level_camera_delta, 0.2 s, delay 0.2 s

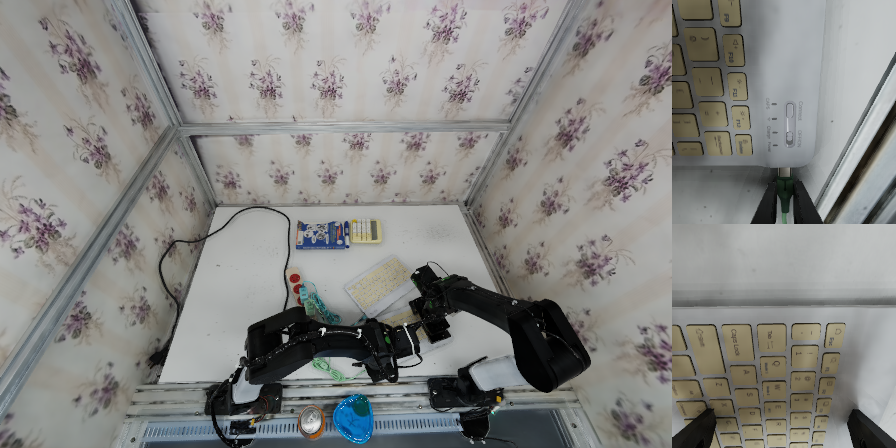R 292 873 326, 0 100 -2, 34 -2 -94, 90. L 126 876 211, 11 99 5, 35 1 -94, 9. Camera 892, 1 76 65, 100 -1 0

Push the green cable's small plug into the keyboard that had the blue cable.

R500509502502499501500 L517493507503500492491
